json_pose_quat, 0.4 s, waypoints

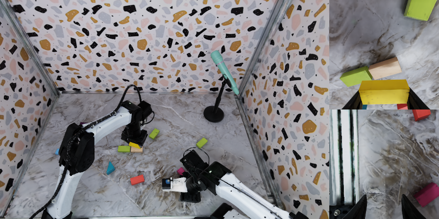R 111 -153 88, 1 38 -93, 100 -1 0, 50. L 349 48 67, -2 2 -100, -34 -94 -1, 59. Camera -129 -63 897, 64 -3 -77, -2 -100 3
{"right": {"position": [0.111, -0.153, 0.088], "rotation": [0.135, -0.697, -0.691, -0.139], "gripper": 0.050}, "left": {"position": [0.349, 0.048, 0.067], "rotation": [0.007, -0.985, 0.174, 0.013], "gripper": 0.059}}

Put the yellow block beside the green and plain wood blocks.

{"right": {"position": [0.111, -0.154, 0.088], "gripper": 0.051}, "left": {"position": [0.380, 0.092, 0.071], "rotation": [-0.002, -0.999, 0.040, 0.002], "gripper": 0.052}}
